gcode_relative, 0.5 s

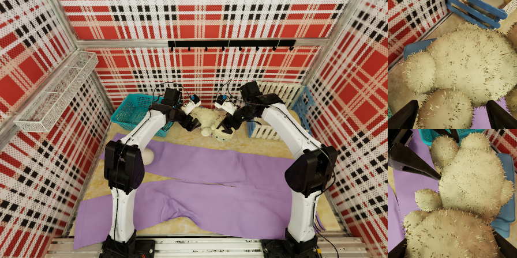R 461 -79 220, 28 58 -76, 86 -51 -8, 84. L 520 56 185, 42 -61 -67, -81 -58 1, 85. Camera -50 55 797, 64 0 -77, -1 -100 0

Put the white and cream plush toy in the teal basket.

T1 G91 G1 X-1.0 Y1.3 Z-0.1 A0.1 B0.1 C0.3 S45.3
T2 G91 G1 X0.2 Y0.0 Z0.7 A0.1 B0.3 C0.2 S84.9
